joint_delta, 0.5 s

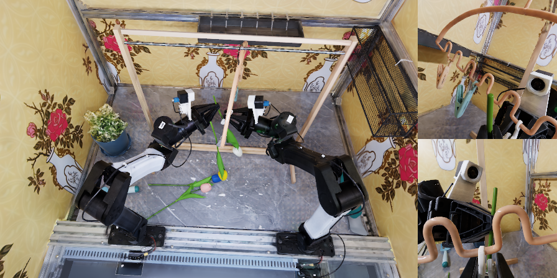R joints 24 97 53 63 -54 19, 341 -3 315, 19 97 18, 98 -18 -6, 18. L joints -26 85 44 59 29 -31, 352 40 341, 53 -80 26, -83 -43 37, 4. Camera -175 40 981, 53 2 -85, 5 -100 1

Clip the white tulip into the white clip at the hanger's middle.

R499498502482497500482 L496502501485487516496
